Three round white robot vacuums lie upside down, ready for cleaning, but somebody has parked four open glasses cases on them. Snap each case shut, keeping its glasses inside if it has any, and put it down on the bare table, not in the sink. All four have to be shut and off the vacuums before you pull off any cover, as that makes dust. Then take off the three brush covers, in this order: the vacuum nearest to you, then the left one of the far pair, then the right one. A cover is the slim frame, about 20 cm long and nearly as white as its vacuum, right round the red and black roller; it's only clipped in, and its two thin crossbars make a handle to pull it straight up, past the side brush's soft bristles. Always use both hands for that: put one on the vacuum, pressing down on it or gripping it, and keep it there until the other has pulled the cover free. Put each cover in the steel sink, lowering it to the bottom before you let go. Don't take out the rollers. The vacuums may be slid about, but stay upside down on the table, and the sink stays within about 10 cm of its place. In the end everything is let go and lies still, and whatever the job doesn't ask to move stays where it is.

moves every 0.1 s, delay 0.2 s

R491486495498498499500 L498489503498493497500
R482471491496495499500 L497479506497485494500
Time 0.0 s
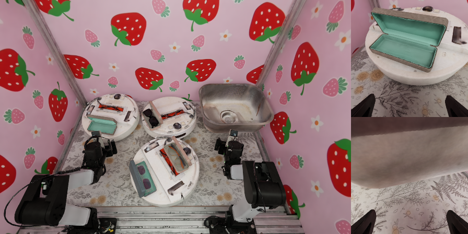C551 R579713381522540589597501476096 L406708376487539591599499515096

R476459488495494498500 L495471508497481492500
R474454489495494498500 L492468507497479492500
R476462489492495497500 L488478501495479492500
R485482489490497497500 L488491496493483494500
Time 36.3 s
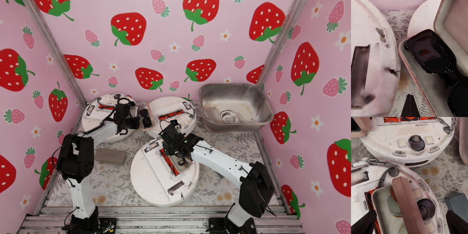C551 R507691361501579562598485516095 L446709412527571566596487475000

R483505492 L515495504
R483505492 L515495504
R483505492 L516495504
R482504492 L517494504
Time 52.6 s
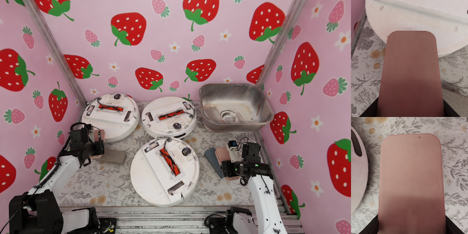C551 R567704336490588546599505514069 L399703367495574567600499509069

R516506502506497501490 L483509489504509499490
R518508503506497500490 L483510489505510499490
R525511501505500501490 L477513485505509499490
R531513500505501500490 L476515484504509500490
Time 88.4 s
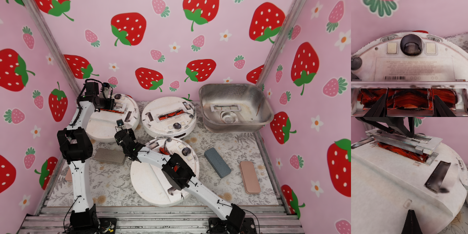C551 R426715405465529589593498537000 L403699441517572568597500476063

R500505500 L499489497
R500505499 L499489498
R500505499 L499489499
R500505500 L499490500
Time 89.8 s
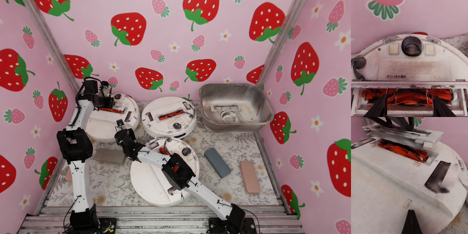C551 R426715405465529589593498537000 L403696440517572567597499477063

R500505499 L501498500
R500505500 L501498500
R500505500 L501498500
R501491498 L508484498501502493490
R501478497 L516469496501504485490
R504465498500498500514 L528458494501507479490
R506451498501496501507 L536458492501508475490
R513439500504492503520 L541482487496508477490
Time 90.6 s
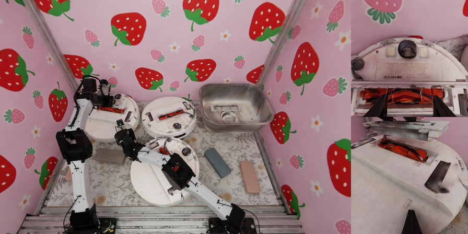C551 R426715405464529589593498538001 L405689440523569569596492475063

R518426505509490507513 L543503485490508478490
R513427507510491509510 L532508488491506485490
R505427509511494512500 L522503492495504491490
R498427509511497513500 L515503496497503495490
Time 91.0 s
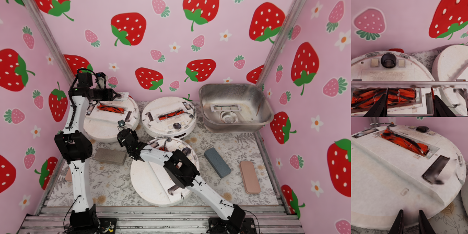C551 R430715402460536584589494545022 L413679438540561568591473470063

R497428507511499513500 L510504497498502497490
R498428507511499512500 L508503498
R498428507510500512500 L507504498
R502424508511498513500 L510497498499502498490
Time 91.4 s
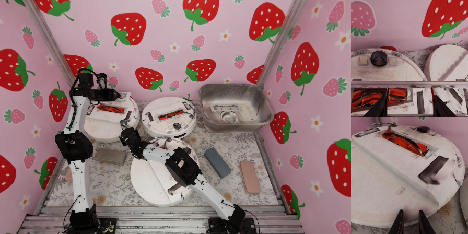C551 R431715403457536583588494548022 L416679437545561566589467469063

R501425507511499514513 L509497498
R511419509513495515513 L518492496498504492490
R508429508512496514507 L514495497499503492490
R515430508513492514500 L521496495497504487490
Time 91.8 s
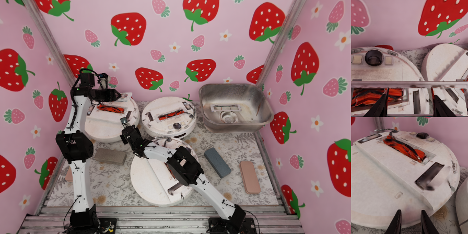C551 R432710404455533583587494550031 L419678436547560564588465468063

R510433508513493515500 L518502496496504488490
R516430507515489516512 L527489494497505485490
R520422508518486518512 L534480493498506482490
R514426505517488517507 L527483495499505486490
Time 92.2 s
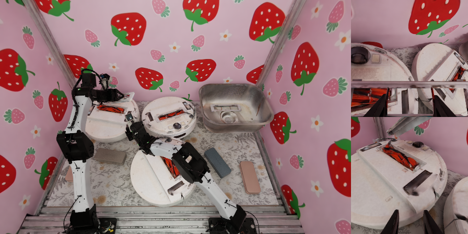C551 R439705406449529581584496554036 L424679434556557560583454467063

R508427504517491516500 L521484496500504489490
R509425503518489516512 L522482495499504488490
R517426500518486516512 L529480493497505484490
R519428501517486515506 L528479493497505484490
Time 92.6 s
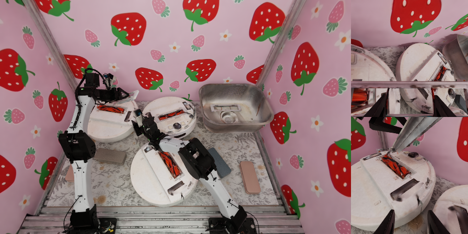C551 R446699411441521578579498561048 L432676432566551555574442465063

R527423506519486517511 L534477492496506483490
R518428504517490515511 L524482494498505488490
R518429499518487515507 L526480494497505486490
R514433496517488513500 L522481495498504488490
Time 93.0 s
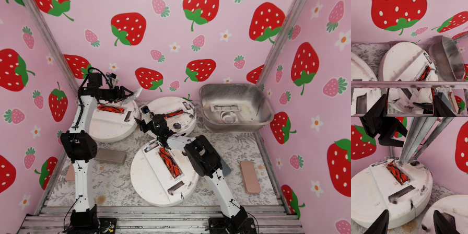C551 R452694412432513572572499569061 L440673431574545550564431467063

R520431495518485514511 L528478494497505485490
R527428498519484514511 L533478492496506483490
R528430499519486514506 L531477491496506484490
R529430499518487514512 L531471491498505483490
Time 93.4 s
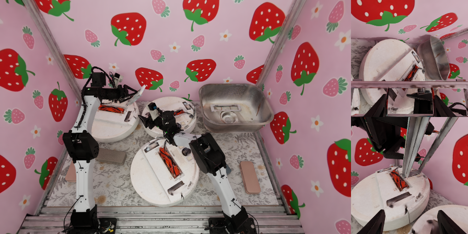C551 R459687415423503564564499577075 L448670429582537544552420470063

R523433494518486513512 L528466492500505483490
R519435492517486512507 L525466492501504484490
R514438491516487511500 L521467495503504487490
R511442492515489511508 L518471496504503489490
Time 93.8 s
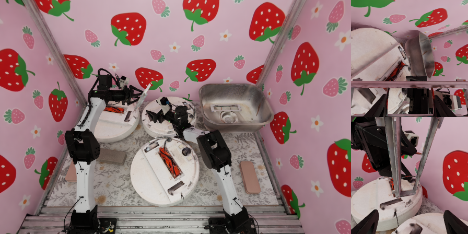C551 R470680419418492556556496583089 L458669426589527537538410476063

R510448494514491510508 L515473496504503490490
R509456495512493508500 L512476496503502491490
R508463496510495507500 L510476496504502493490
R506469497509495506500 L509476496504501494490
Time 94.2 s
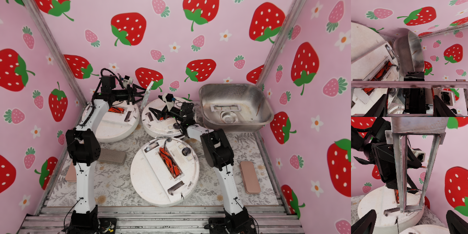C551 R473671418413483547548493587095 L464666425592518534527406478063

R506471498508496506500 L509477496505501494490
R506471499509496506500 L509478496504501494490
R506475500508497506500 L508479497505501495490
R504478500507498505500 L505481498505501497490
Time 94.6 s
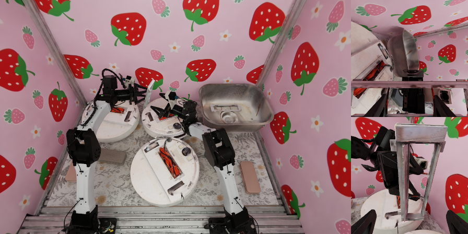C551 R475667417411480542544491589096 L467664424594513533521404479063

R502480499506499505500 L502483498505500498490
R500480499505499505500 L500484498505500499490
R500480499505500505500 L499485498505500499490
R500481499505500504500 L499486498505500500490
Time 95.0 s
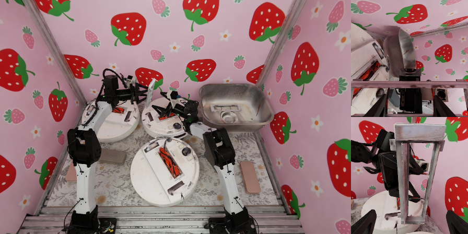C551 R477666417411478540543490590096 L469662424594510532518404479063

R500481500505500504500 L499486498505500500490
R500483500505500504500 L499487498505500500490
R500489500503500503500 L499489498504500500490
R500496500 L499493499503500500490
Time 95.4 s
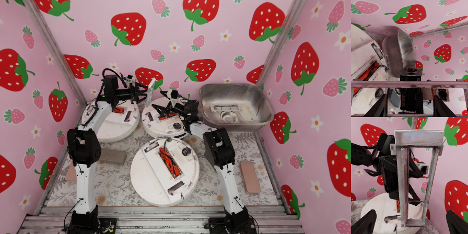C551 R477663417411475539542488590096 L469661423594510532517404478063

L500497500
R500502501 L500502501
R500502501 L500503501
L500503502
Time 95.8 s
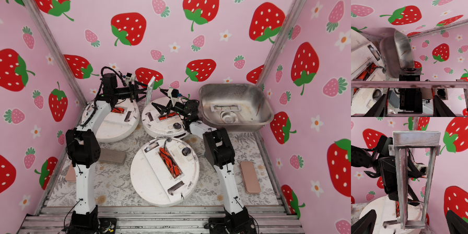C551 R477660417412472538542487590096 L469658423594508532517405475063

R501501501 L500503501
R501501502 L500503501
L500503501
L500503501
L500503501
L500503501
R493499504 L500503501
R486496507 L500503501
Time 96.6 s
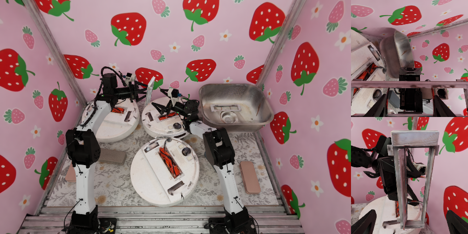C551 R477660417412472538543487590096 L469658423594508532517405474063

R480493511 L500502501
R478493510 L500502501
R480496505500500499500 L500502501
R483499504500500498495 L500502501
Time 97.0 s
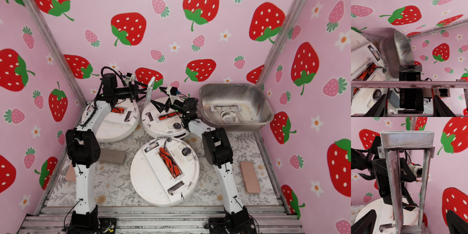C551 R474658421412471539544488589096 L469658423594508532517405474063

R486500505500501498495 L500502501
R488499506 L500503501
R488498505 L500504501
R488498503 L500504501
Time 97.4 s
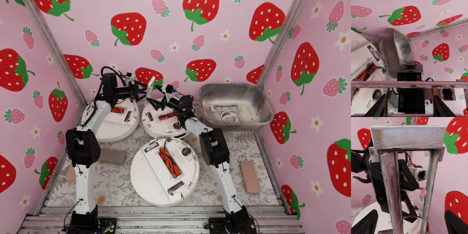C551 R470657422412472539543487589092 L469658423594508532517405474063

R488498502 L500504501
R488499502 L500504501
R489499501 L500504501
R492500500 L500503501
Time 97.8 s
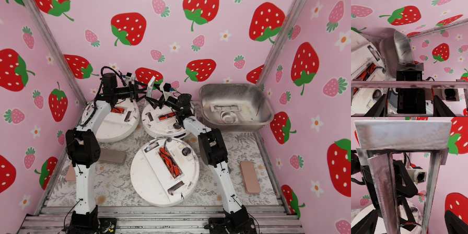C551 R467656424412472539544487589091 L469658423594508532517405474063

R494500499 L500503501
R495500499 L500503501
R496499499 L500502501
R496499498
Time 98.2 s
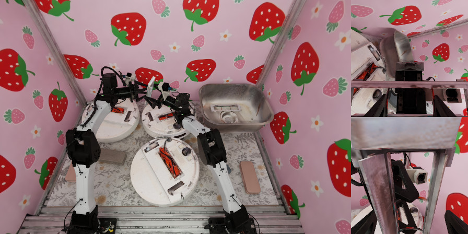C551 R466657425412473540544488589091 L469658423594508532517405475063

R496499498
R496499498
R497499498
hold
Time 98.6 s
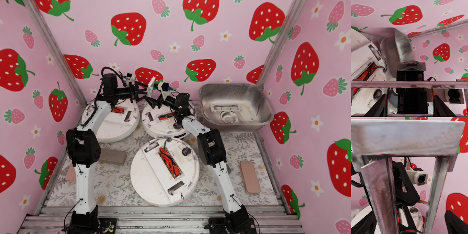C551 R465656425412473540544487589091 L469659423594509532517405475063

hold
hold
hold
R501500500499500500460
R501500500499500500460
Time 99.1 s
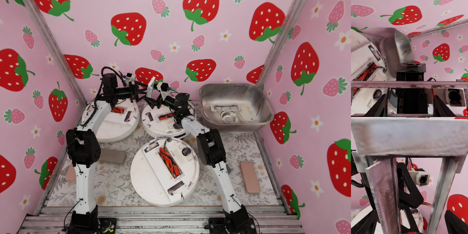C551 R465656424412473539544487589091 L469658423594508532517405475063

R501500500500500500475
R501500501500500500488
R501500501500500500488
R501500501500500500488
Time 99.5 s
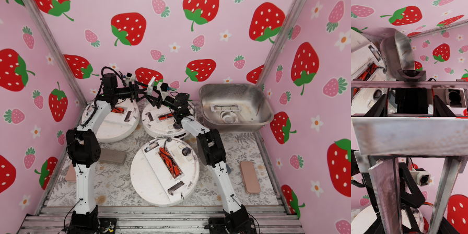C551 R464656424412473539543486589061 L469658423594509532517405475063

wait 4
L500500499500500500520
L500500499500500500520
L500500499500500500516
hold
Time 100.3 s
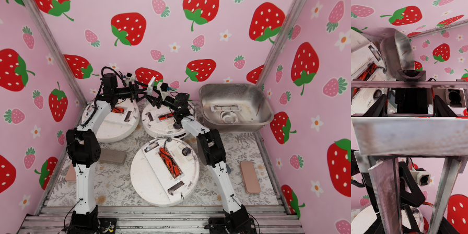C551 R464657424412473539543487589061 L469658423594509532517405475073

R501497499
R500496499
R514501494 L486497500
R527505489 L472494499
R539504490500501495490 L469497499501500502495
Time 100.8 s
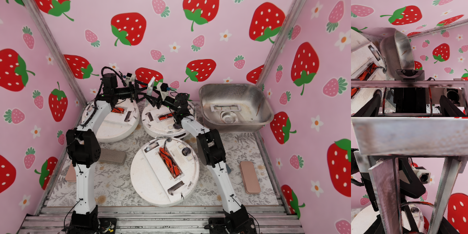C551 R464657424412473539543487589061 L469658423594508532517405475081

R550493494500502491490 L468496500503499504495
R548475496504502490490 L475497500503499505500
R545465494506501488490 L490510500502500510487
R540468492506500485490 L499524501501500513487
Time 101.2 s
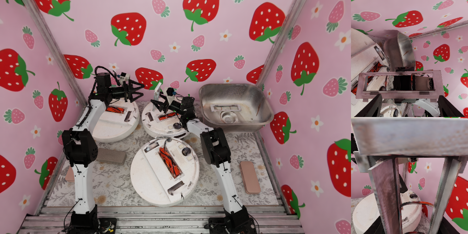C551 R475666425411481543545489589061 L461657424594510533519405474077

R538481492503500483490 L502535503500499516492
R538490494500500481490 L502544504498497518486
R540495495498500480490 L503544505498497520486
R542492497498500480490 L503541504499497520493
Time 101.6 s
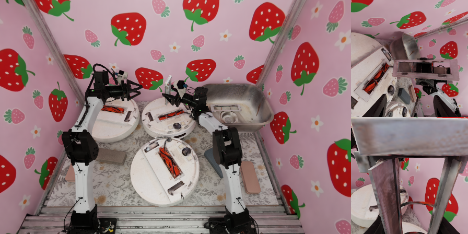C551 R490657426412490545547478586061 L459659424592518534529409469061

R543485496500501480490 L502541504501497521487
R542480492501500479490 L501544503500496523487
R532481488501499482490 L500539504500496520492
R533483487500498483490 L500540505501496521486
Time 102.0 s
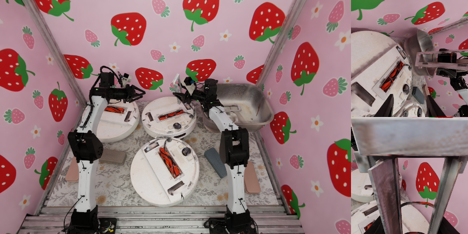C551 R504659431414509550546472584061 L460668425587533536545417467042

R535491488499498484490 L500542506501496522487
R529497489497498487490 L498537506501496519493
R533510495497499487490 L499539506501496520487
R535522498496500486490 L498539506501496521487
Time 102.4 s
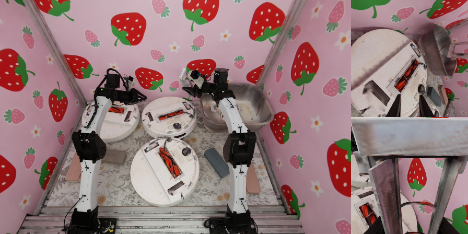C551 R516649431418520554543459581061 L462677426579547539560428466025

R533524499497500487490 L497538505500496520492
R535528499498501488490 L498541505500496521487
R536530498499501488490 L497543506500496522488
R528526498499501491490 L496538505500496519500
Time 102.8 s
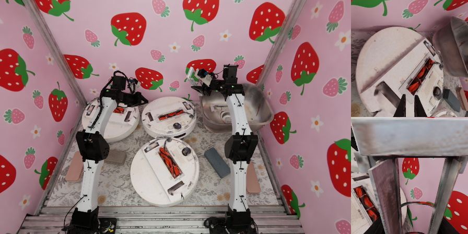C551 R528650432422529556539452578061 L463684427569558543572440464007

R528529500500502487490 L495531503499497513500
R529533501500504482490 L493523502498497509500
R521525499500503485490 L493514503499498505500
R524527501499503485490 L495507503500498504500
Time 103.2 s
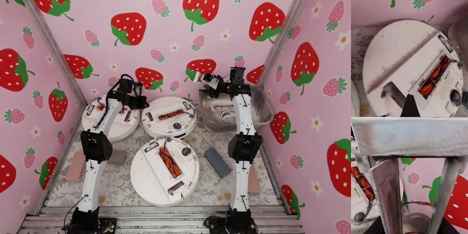C551 R539657433429537560536446576061 L464692428560567544580452465000

R529529502499504484490 L496506503500498503500
R532530503499504484490 L497506503
R536534502498505483490 L497506502
R537536503497505482490 L498505501
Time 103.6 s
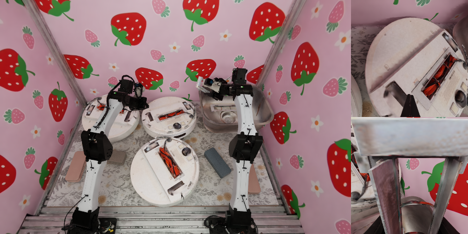C551 R546663434438546563530439574061 L463693428558569545582454465000

R533537503496504483490 L499503501
R534537503496505482490 L501503500
R535536502496506480490 L501503500
R528527500497504484490
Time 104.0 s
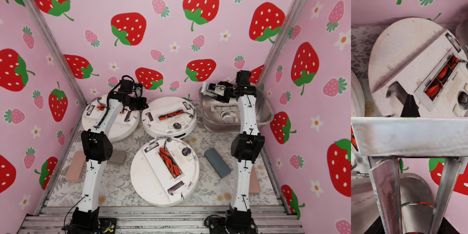C551 R557670436450555567524435572061 L463694428556569545583455466000

R530527500497504485490
R532527501497503486490
R526525501497503490490
R526530502495503489490
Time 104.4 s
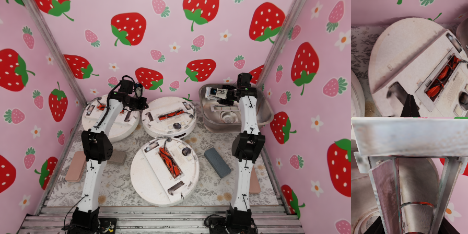C551 R567680437466565568516433573061 L463695428556570545583455466000

R526537502494503487490
R523537502493503487490
R523540500492504486490
R525540500492504485490
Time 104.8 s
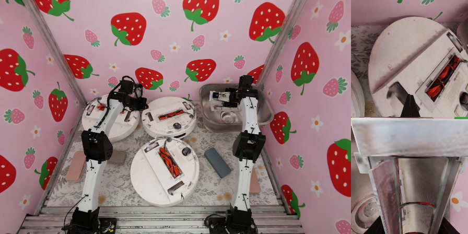C551 R576687438477571567510434574061 L463695428556570545583455466000

R525540500493504484490
R525542500493504484490
R518533500494503488490
R513530501496502492490
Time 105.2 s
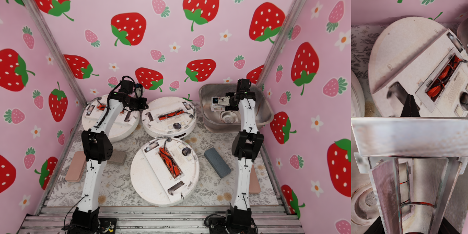C551 R583698439491578562504438578061 L463695428556570545583455466000

R509528502498501495490
R506525502498500496490
R503520502
R502512504
